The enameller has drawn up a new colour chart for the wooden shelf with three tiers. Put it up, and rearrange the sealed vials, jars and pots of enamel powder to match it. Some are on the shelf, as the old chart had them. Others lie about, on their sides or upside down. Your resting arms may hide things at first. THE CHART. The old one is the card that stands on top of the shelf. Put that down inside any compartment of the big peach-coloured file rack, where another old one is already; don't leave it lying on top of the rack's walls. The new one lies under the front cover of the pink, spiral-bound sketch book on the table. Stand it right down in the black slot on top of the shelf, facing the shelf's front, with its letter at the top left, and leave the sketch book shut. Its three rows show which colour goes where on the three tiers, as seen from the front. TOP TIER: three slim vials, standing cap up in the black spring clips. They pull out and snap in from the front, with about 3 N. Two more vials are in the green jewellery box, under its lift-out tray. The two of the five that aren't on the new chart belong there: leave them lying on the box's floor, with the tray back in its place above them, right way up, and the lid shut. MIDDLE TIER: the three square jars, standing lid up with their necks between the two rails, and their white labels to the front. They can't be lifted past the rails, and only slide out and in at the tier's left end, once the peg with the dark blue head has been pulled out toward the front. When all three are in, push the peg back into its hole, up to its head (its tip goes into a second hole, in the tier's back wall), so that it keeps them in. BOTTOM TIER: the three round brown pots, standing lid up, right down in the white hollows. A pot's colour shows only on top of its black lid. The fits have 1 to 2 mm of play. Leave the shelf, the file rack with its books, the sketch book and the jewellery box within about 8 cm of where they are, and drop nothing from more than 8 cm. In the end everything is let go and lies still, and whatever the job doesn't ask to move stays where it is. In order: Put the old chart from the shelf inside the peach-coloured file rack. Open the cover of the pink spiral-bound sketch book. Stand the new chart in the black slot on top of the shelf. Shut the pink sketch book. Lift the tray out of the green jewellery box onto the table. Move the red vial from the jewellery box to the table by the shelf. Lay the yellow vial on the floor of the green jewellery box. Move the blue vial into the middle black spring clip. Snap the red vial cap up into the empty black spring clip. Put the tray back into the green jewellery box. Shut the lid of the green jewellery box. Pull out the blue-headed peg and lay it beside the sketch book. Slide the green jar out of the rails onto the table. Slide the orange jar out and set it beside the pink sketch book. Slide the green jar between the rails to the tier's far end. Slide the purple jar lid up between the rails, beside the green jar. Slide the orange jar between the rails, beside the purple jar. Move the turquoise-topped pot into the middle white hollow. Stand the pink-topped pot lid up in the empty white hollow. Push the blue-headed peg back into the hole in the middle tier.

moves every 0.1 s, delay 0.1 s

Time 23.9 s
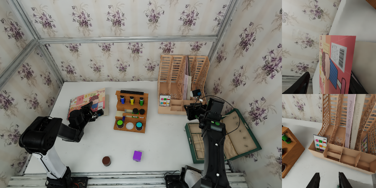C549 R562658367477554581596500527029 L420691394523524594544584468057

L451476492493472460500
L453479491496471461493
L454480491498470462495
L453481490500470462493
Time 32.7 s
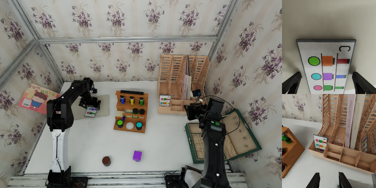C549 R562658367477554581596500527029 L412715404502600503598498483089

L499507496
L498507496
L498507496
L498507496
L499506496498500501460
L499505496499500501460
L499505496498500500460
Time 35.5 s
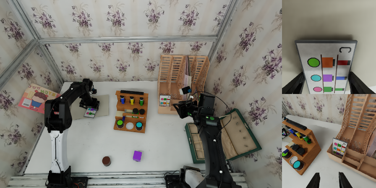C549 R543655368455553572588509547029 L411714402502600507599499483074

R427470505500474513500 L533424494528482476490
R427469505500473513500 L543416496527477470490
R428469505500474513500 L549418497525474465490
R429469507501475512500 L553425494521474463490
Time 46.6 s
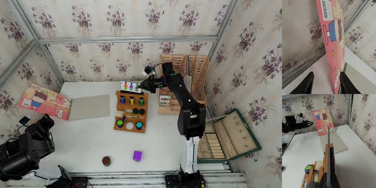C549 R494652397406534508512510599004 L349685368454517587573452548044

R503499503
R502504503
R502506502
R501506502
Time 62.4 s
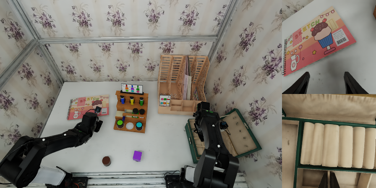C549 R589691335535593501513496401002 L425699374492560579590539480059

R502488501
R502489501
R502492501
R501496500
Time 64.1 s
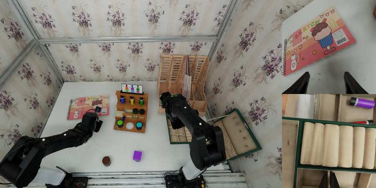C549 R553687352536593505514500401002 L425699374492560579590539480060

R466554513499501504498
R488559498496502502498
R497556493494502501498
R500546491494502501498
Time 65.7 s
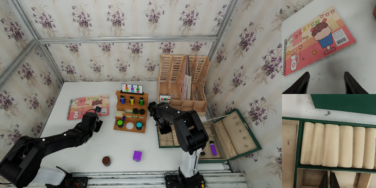C549 R543713354536593500515494401002 L425699374492560579590539480060

R501500497
R501499497
R501499497
R501499497
R501499497
R501499497
R501499497
R500499497
R500499498
R500499498
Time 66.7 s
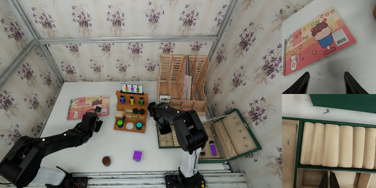C549 R543713354536593499514493401002 L425699374492560579590539480060

hold
hold
hold
hold
R500500500500500500524
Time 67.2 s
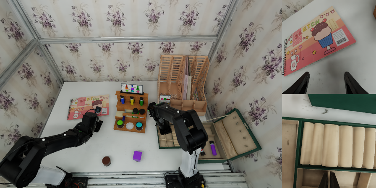C549 R543713353536593498514493401002 L425699374492560579590539480060

R500500500501500500524
R500500502502500500518
R499500505503499500500
R499499506503499500500
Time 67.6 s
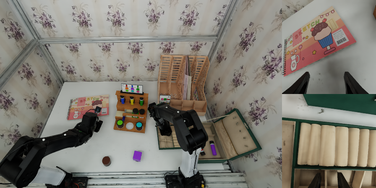C549 R543713352536593496514490402025 L425699374492560579590539480060

R499499506503499500500
R500499503502500499500
R501498500501501499500
R501490495498500498500
R500482491495499497500
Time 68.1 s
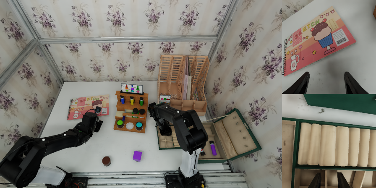C549 R543713352536593496514490401025 L425699374492560579590539480060

R494469495494490499500
R488459503495481502500
R501458500494468507507
R517461493492458509507
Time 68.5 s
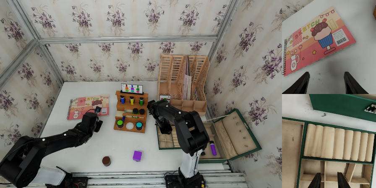C549 R541703353535594499527489404028 L425699374492560579590539480060

R532467482488454509509
R538472477486453509506
R535480479486452508508
R531485481488452509506
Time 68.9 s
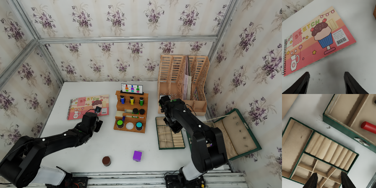C549 R553692347524597504562488422039 L425699374492560579590539480060

R529491485490452509506
R528495489492453509500
R528500491493453508500
R528504492494453508500
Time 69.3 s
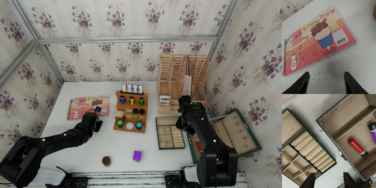C549 R564689343516599504584489447045 L425699374492560579590539480060

R529510491494452508500
R529513491494452508500
R532515493496456508500
R534516497497459507500
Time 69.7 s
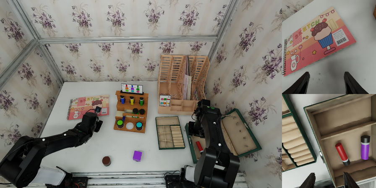C549 R577691335506600499599493486045 L425699374492560579590539480060

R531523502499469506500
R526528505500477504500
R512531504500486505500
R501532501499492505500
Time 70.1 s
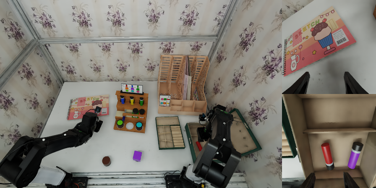C549 R586697332502600495600498505045 L425699374492560579590539480060

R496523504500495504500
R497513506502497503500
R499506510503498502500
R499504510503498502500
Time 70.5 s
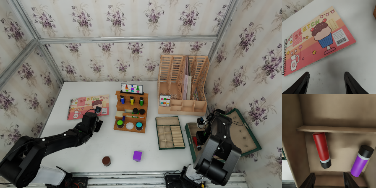C549 R586703331501600493600500509045 L425699374492560579590539480060

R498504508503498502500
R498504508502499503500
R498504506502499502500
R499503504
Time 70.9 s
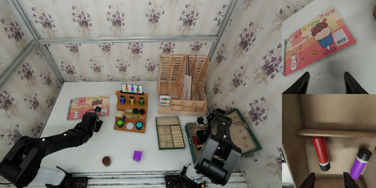C549 R586704332500600494600501510045 L425699374492560579590539480060

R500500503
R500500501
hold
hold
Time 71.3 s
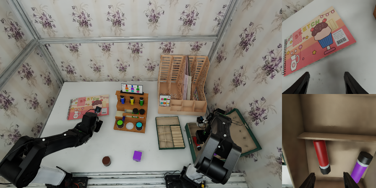C549 R586704333499600496599501511045 L425699374492560579590539480060

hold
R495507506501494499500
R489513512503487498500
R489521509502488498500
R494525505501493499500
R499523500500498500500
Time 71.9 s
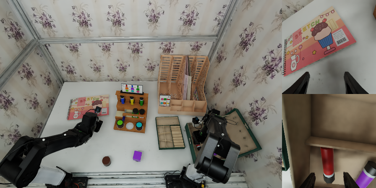C549 R582709334500600496598501520045 L425699374492560579590539480060

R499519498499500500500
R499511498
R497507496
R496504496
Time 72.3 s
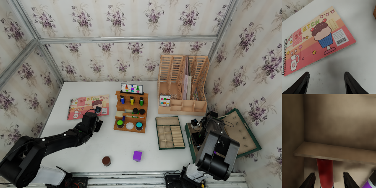C549 R583713335501600497598499521045 L425699374492560579590539480060

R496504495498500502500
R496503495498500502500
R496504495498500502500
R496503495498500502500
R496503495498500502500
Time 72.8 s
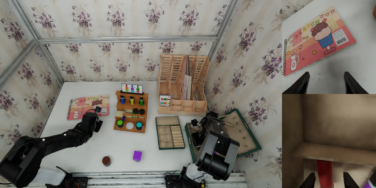C549 R583714335501600498598499520045 L425699374492560579590539480060

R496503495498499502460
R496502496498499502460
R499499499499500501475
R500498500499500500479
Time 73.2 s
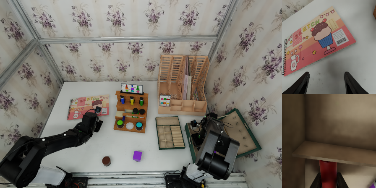C549 R582715334499600496598501521021 L425699374492560579590539480060

R500498500499500500479
R500498500499500500479
hold
hold
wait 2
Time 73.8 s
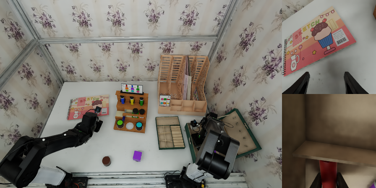C549 R582715333499600495598502521021 L425699374492560579590539480060

hold
R502499502
R502499502
R502499502
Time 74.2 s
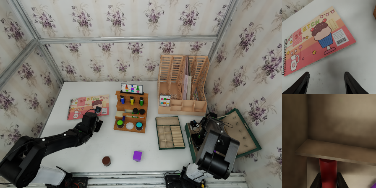C549 R581715333498600494598503521021 L425699374492560579590539480060

R502499502
R502499503
R502499502
R502499502
R502499502
R499492495498501501490 L511489493507506510500
R495485487495501503490 L522477487514513520500
R495473487495501503490 L534473475518519525495
R496464489496501502490 L535474469519520527495
R496456494 L536477466519521528495
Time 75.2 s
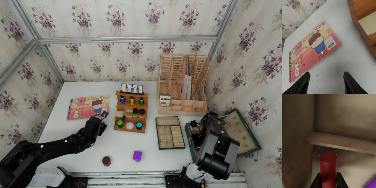C549 R580709331496599490598506521021 L439693366501548588575557467055

R495454494499502502490 L537478466518521528500
R481455496499502507490 L538478466518521527495
R468457498499501511490 L538478466518521527500
R447465503499498516490 L539480465519521527495
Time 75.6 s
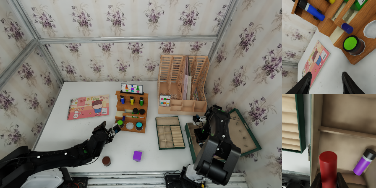C549 R578695332494599491597508521021 L456688352519535592546579460050

R433472506499497520490 L539482465518522527500
R423481506499495522490 L539484465518522527500
R421485507499496524490 L540486465518523528500
R420490509499495524490 L543485465519524527494
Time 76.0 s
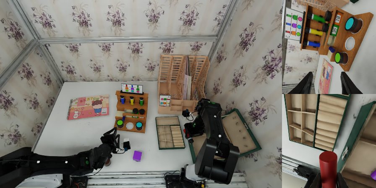C549 R559689335480597489593522529021 L470684340536527589517592465048

R421492512499495525490 L547483465519525525494
R420494512498495526490 L551481465519524520495
R419494513498495526490 L554481464518525516500
R418492514498494526490 L548499471514521513500
